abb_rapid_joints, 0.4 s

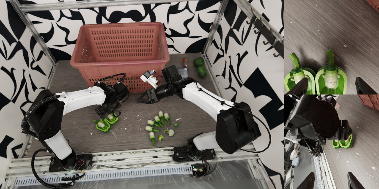R joints 23 74 51 -30 -57 2, 221 -60 208, -2 89 -45, 64 -33 -69, 51. L joints -45 100 66 -55 -23 -86, 248 131 72, 25 27 -93, 65 -76 -5, 75. Camera -186 -45 841, 57 -3 -82, -7 -100 -2
T_ROB_R: MoveAbsJ [23.1,74.2,51.1,-30.4,-56.6,2.2], vmax, fine, tool0;
T_ROB_R: g_MoveTo 51.2;
T_ROB_L: MoveAbsJ [-45.1,100.0,65.8,-54.9,-22.5,-86.1], vmax, fine, tool0;
T_ROB_L: g_MoveTo 74.7;

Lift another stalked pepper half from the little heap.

T_ROB_R: g_MoveTo 51.8;
T_ROB_L: MoveAbsJ [-42.7,99.0,62.2,-49.7,-20.7,-83.5], vmax, fine, tool0;
T_ROB_L: g_MoveTo 74.6;
